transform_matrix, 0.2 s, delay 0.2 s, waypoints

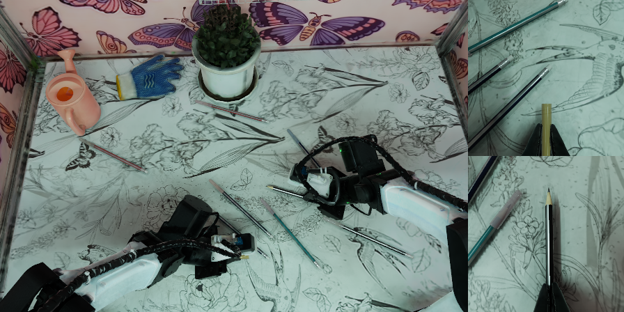R 311 -137 22, 19 54 -82, 94 -34 -1, 6. L 183 39 21, -1 -68 -73, -100 -1 1, 8. Camera 21 38 893, 42 -1 -91, -5 -100 -1
right matrix: 0.286 0.939 0.191 0.311 0.769 -0.344 0.538 -0.137 0.571 -0.007 -0.821 0.022; gripper: 0.006
left matrix: 0.014 -1.000 -0.007 0.183 -0.730 -0.006 -0.683 0.039 0.683 0.015 -0.730 0.021; gripper: 0.008

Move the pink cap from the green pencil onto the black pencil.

right matrix: 0.286 0.939 0.192 0.309 0.773 -0.345 0.532 -0.139 0.566 -0.004 -0.825 0.017; gripper: 0.026
left matrix: 0.012 -1.000 -0.008 0.180 -0.730 -0.003 -0.684 0.042 0.683 0.013 -0.730 0.016; gripper: 0.026
